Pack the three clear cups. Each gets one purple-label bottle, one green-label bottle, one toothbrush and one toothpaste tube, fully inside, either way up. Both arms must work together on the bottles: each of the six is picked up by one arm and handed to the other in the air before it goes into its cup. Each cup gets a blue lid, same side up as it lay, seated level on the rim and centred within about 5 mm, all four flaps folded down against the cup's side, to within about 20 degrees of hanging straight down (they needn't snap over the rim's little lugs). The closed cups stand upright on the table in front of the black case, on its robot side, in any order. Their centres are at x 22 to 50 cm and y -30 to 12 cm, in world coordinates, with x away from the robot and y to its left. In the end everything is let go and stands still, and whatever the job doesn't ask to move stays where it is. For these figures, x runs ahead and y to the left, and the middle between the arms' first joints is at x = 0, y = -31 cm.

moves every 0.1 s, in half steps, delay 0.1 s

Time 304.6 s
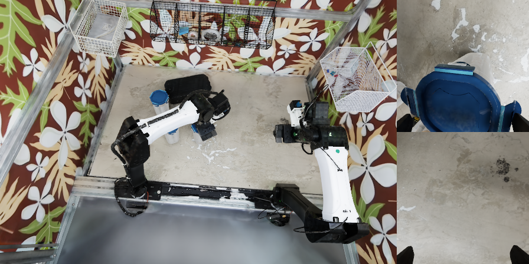C562 R586677345497586550600499507093 L504697362499595530547527416093

L500504510485504491500
L504502511483504491500
L505502507483504491500
L503502507483504491500
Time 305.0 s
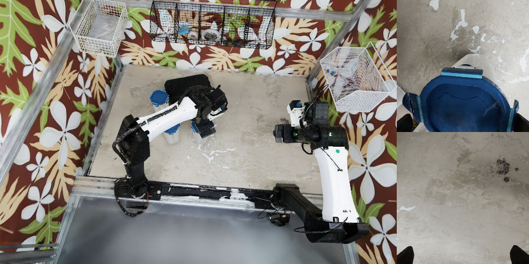C562 R586677345497586550600499507093 L504698364502597525548520415093

L500502502483504491500
L500502502483504491500
L500502498484504489500
L498504498484504489500
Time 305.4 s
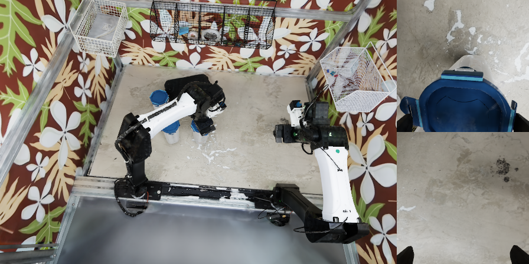C562 R586677345497586550600499507093 L504698365506598517549512413093

L498506498486504489500
L498506498486504489500
L497508495487504491500
L495512495487504491500
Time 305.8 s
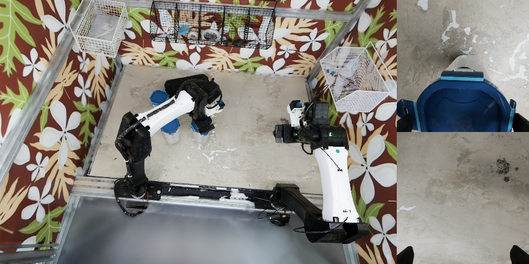C562 R586677345497586550600499507093 L503698365511599512549505413093

L495514493491504494500
L496518489491502496500
L499522485493502497500
L497526483493502497500
